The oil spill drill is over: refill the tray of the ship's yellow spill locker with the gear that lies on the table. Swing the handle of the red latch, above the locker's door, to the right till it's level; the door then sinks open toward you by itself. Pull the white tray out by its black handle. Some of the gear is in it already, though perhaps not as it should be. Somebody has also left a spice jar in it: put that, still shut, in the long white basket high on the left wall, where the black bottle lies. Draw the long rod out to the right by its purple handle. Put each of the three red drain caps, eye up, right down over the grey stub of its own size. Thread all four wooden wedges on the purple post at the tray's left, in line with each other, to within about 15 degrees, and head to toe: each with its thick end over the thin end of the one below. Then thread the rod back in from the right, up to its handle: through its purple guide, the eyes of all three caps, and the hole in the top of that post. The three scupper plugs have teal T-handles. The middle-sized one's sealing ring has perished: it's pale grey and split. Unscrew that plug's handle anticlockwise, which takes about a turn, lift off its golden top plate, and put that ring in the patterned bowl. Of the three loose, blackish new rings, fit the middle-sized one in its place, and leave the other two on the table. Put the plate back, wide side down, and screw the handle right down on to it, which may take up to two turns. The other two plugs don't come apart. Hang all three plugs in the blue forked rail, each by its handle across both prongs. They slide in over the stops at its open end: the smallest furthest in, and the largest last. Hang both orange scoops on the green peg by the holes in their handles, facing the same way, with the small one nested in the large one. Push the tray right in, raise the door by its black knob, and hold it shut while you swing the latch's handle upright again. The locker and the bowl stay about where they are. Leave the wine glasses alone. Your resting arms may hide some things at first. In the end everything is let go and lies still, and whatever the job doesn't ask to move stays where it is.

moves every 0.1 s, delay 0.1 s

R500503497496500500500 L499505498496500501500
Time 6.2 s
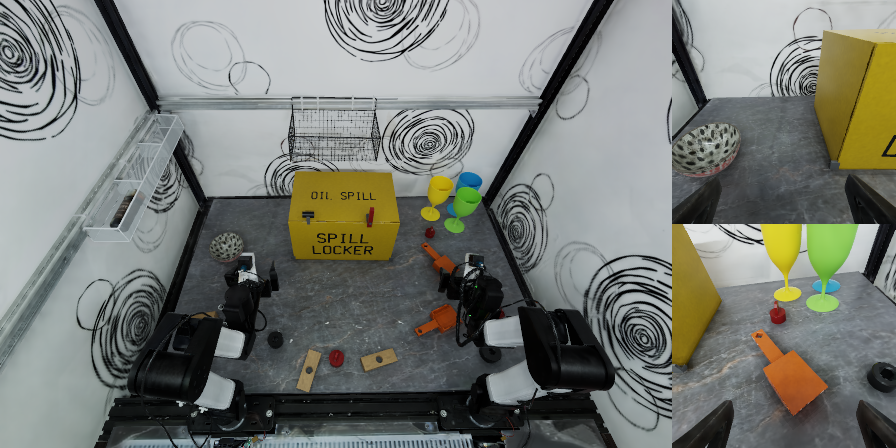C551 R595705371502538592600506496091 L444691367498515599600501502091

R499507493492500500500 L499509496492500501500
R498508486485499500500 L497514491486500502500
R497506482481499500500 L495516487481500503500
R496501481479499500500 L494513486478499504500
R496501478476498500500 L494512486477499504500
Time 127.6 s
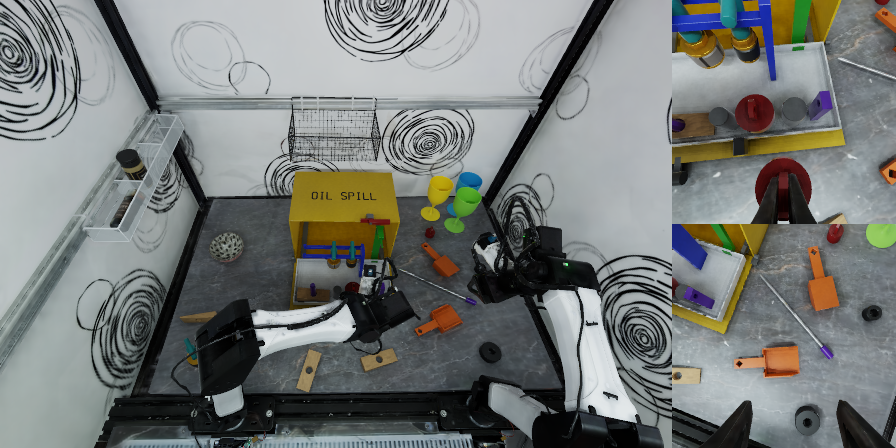C551 R592671341484589543593500536063 L522692338508576564599498490006

L509499535499495501495
L507502532499496501495
L507503524499497501495
L506509520499498501495
L507512516500499500495
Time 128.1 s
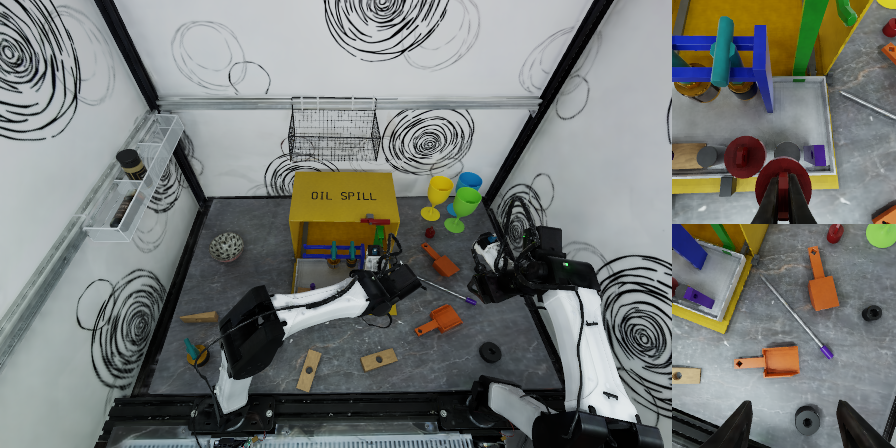C551 R592671341484589543593500536063 L527691352503576565600497499006

L508513515
L506514511
L506512507
L505511504
L503514502
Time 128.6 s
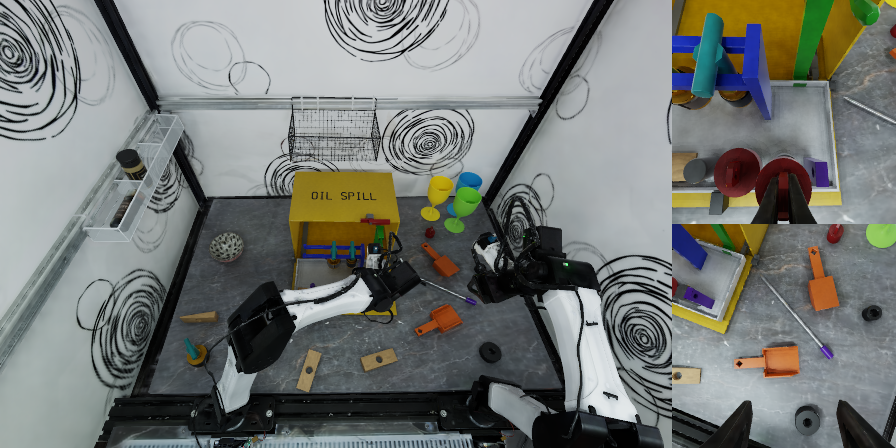C551 R592671341484589543593500536063 L528694356502575566600497500006

L500517501
L498519499498500503495
L497519499497500503495
L496519499497500503495
L497516499498501503495
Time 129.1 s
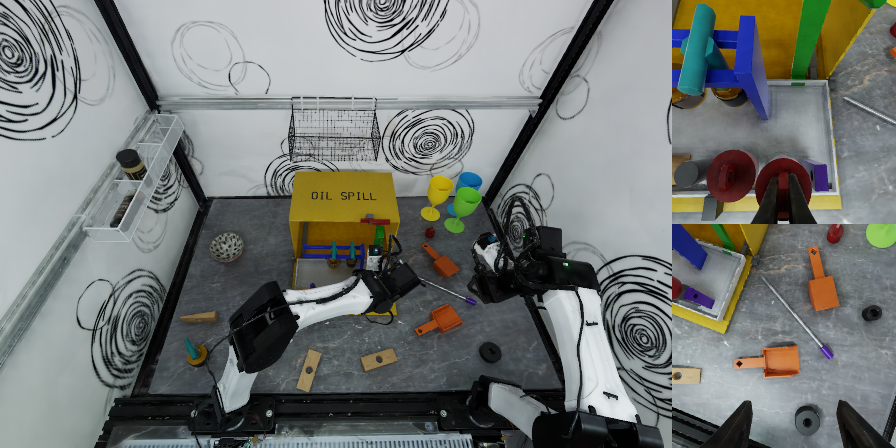C551 R592671341484589543593500536063 L528696356502575566600497500006

L497513499498500502495
L498512499
L498511500
L498511500
L498511500
L498510500
L498507500
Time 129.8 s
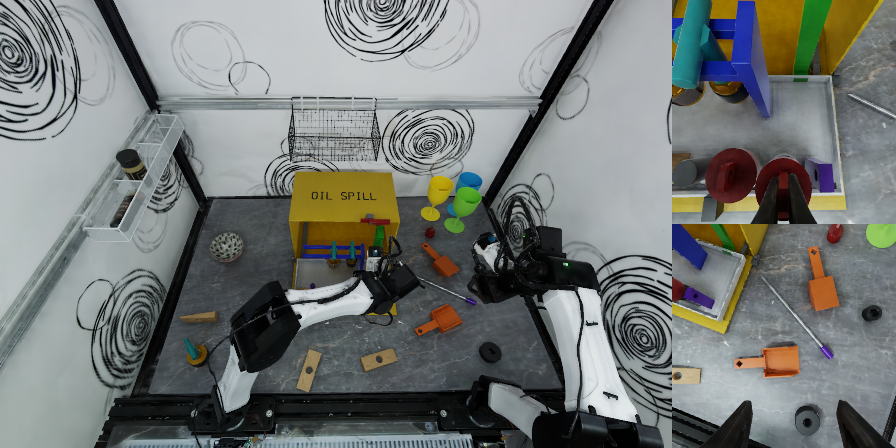C551 R592671341484589543593500536063 L528699356501576565600498500006

L499503500
hold
hold
hold
hold
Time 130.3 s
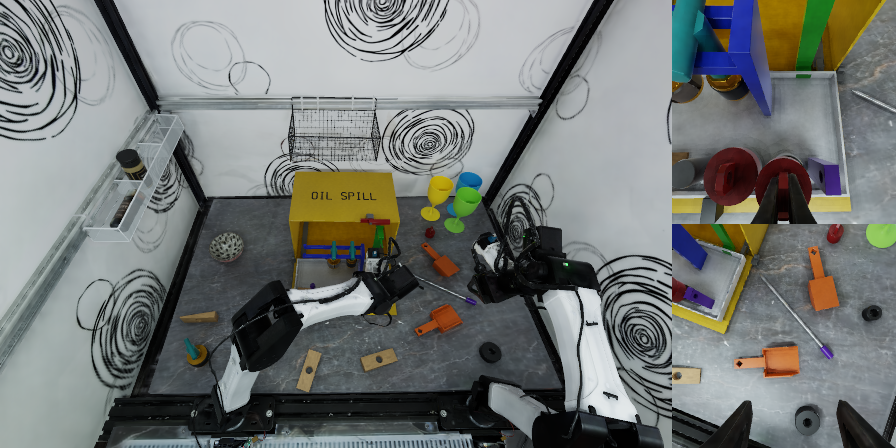C551 R592671341484589543593500536063 L527700356501577564600498500006

L500500500502501500495
L501500501504501500495
L500501501506501501495
L501500503508501501495
L501498502507500501495
L501500498504500501495
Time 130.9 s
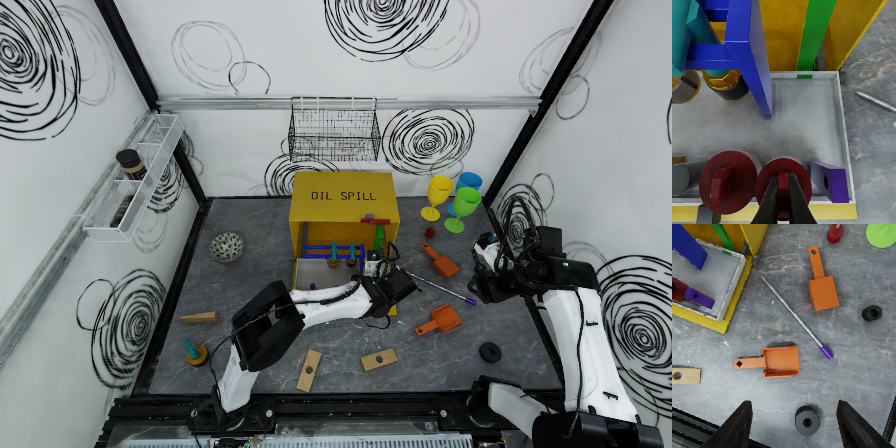C551 R592671341484589543593500536063 L527702356501574567600498500006

L500500498
L499501499
L497501500
L495502501
L497502499
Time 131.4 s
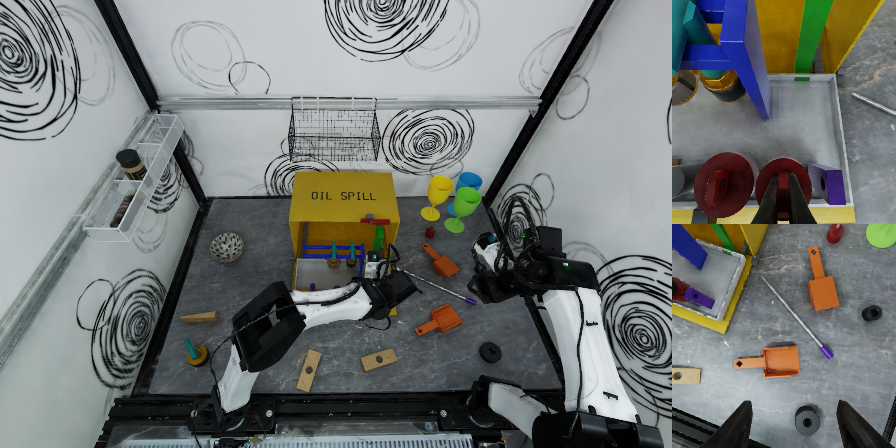C551 R592671341484589543593500536063 L528703356502573568600497500006

L500502495501500503495
L500501495501500503495
L498502498501500503495
L498502501501500503495
L497503502501500503495
L496504503501500503495
L500504500501500503495
L502505499
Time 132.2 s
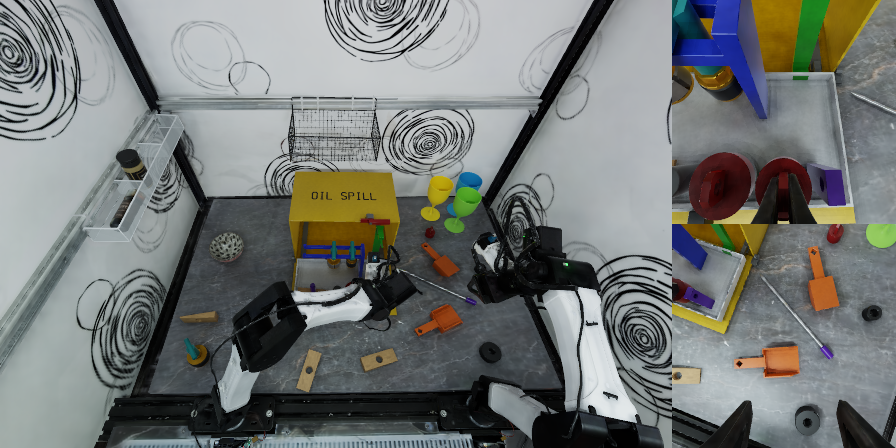C551 R592671341484589543593500536063 L528703356503573568600497499006

L502504499
L501504501
L501504502
L500502502
L500502502
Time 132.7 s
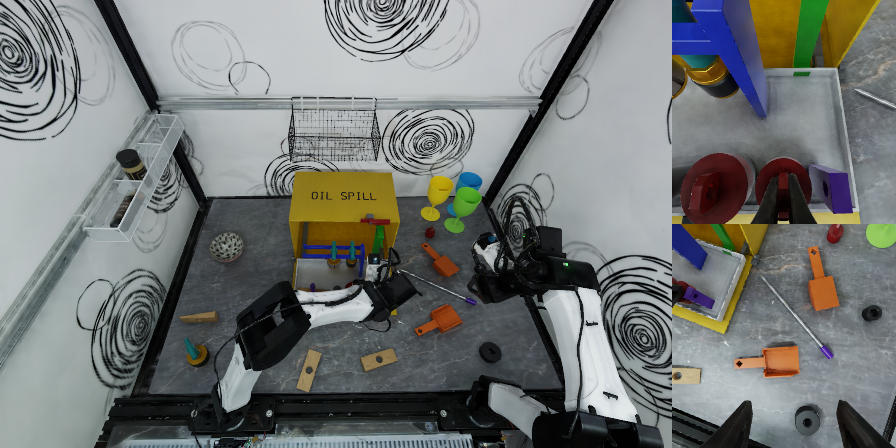C551 R592671341484589543593500536063 L528706356502573568600499499006

L500501502
hold
hold
hold
hold
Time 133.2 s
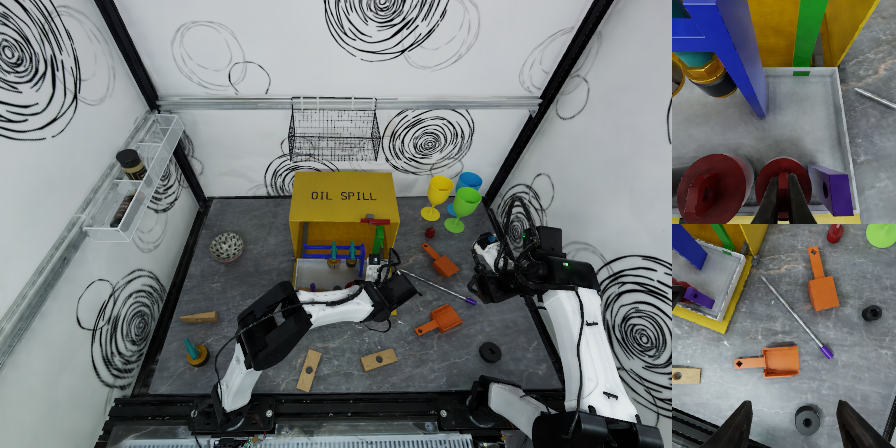C551 R592671341484589543593500536063 L528706357502573568600498499006

R500503511503502500500 L500501500501500501523
R501505522506504500500 L500501501501500501523
R502509536509506500492 L499500499501500501517
R503511546511508500492 L498498496
R503511552512509500495 L497497495
R504507545511509499500 L497497495500499502500
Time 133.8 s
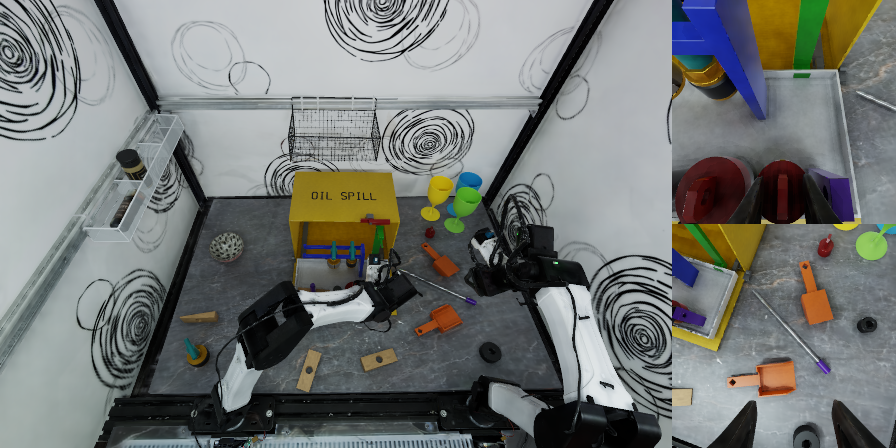C551 R592674349485586549595499532056 L528706357501572569600499499028

R504508546512509499493 L495492489
R503511547512509500493 L494488485499499502500
R502515550511510500500 L493485482498499502500
R501517552511510500492 L491478480497501500500
R501516553512510500492 L489472478496503499500
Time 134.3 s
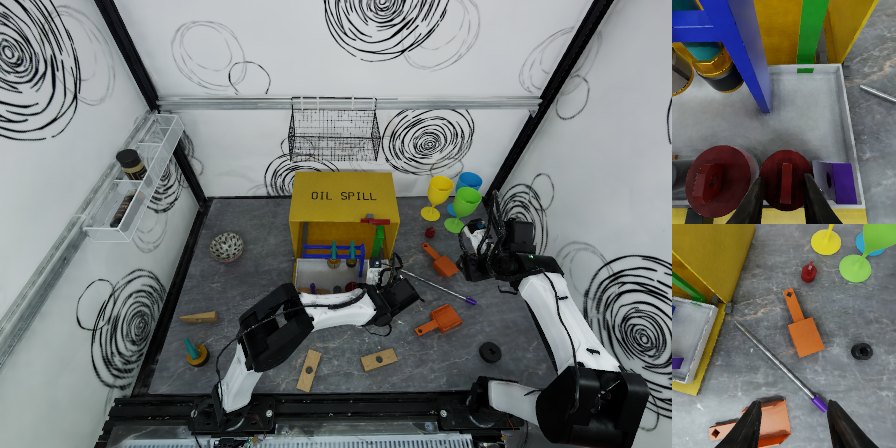C551 R592680363489581558597497523048 L527706354498572569600503500028

R501515551512510501500 L489467479497505496500
R501514550511510501493 L478468482496506496500
R501514550511510500493 L468473484494507497500
R500515549511510500500 L460478486493507498500
R501508537510507500500 L472483491494506498500
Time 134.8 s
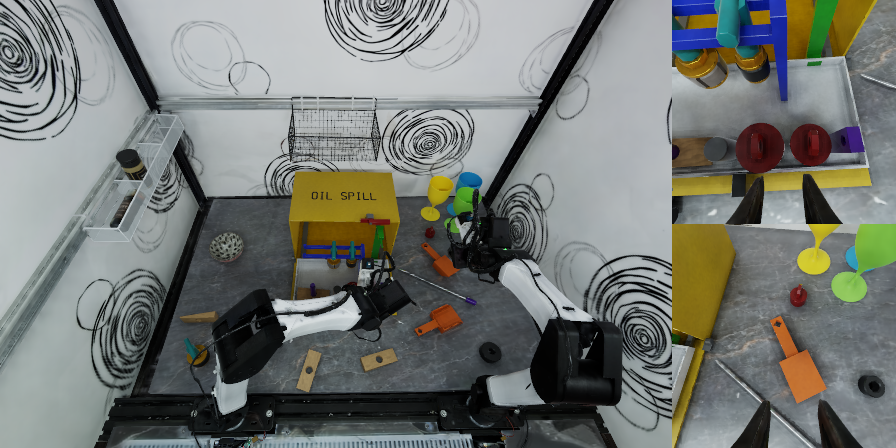C551 R591690379493577564599498514036 L519698348501574567600503495028

R501507535510507500494 L472484491494506498500
R501508536510507500494 L471485489494507499500
R499515540509508500500 L462484486493508500500
R499512534507507500500 L470482490495506499500
R499507534508507500500 L470482489495507498500
